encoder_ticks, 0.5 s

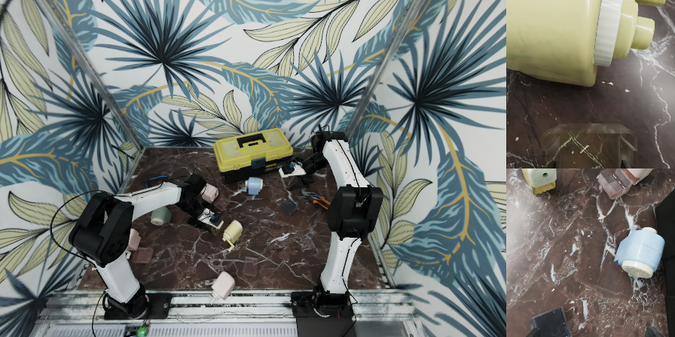R joints -2 120 115 -91 -39 -117, 385 -210 185, -6 64 -77, 93 32 19, 68. L joints -24 108 67 -49 32 96, 263 90 41, -24 -48 -84, -86 50 -4, 40. Camera -42 -63 801, 62 -2 -78, -1 -100 1
2025,3415,3355,1013,1608,711,68,1778,3280,2815,1489,2411,3146,40

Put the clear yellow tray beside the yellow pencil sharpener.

2025,3415,3355,1013,1608,711,69,1780,3295,2776,1513,2435,3150,0
